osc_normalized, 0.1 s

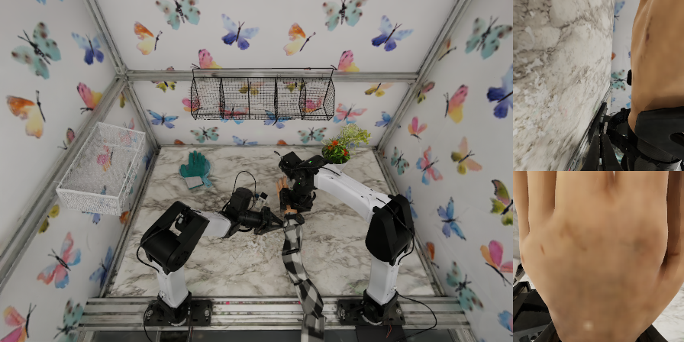R 303 -61 134, 0 17 -99, 1 -99 -17, 59. L 258 -28 105, -3 -95 -32, 1 -32 95, 1. Camera -122 70 881, 63 -1 -78, -1 -100 1

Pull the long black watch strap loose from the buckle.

[0.000, 0.000, 0.000, 0.000, 0.000, 0.000, 0.55, 0.002, -0.002, -0.001, 0.000, 0.000, 0.000, 1.00]
